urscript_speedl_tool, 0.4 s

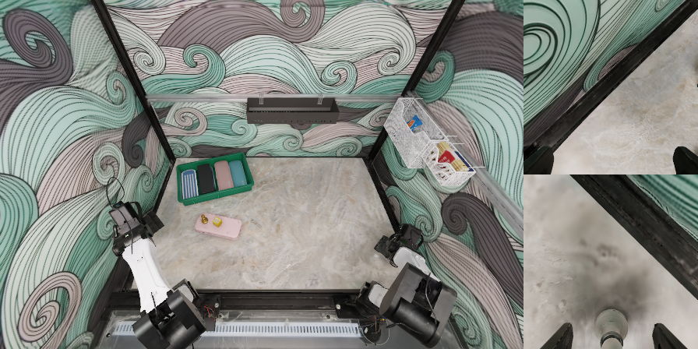R 517 863 318, 35 87 35, 70 0 -71, 60. L -444 709 342, -47 75 47, 71 1 71, 93. Camera 895, 0 76 65, 100 1 0

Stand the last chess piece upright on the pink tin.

speedl(in_tool([-0.017, 0.001, 0.018, 0.00, 0.00, 0.00]), a=5) # right
rq_move(93) # right
speedl(in_tool([0.000, 0.000, 0.000, 0.00, 0.00, 0.00]), a=5) # left
rq_move(0) # left
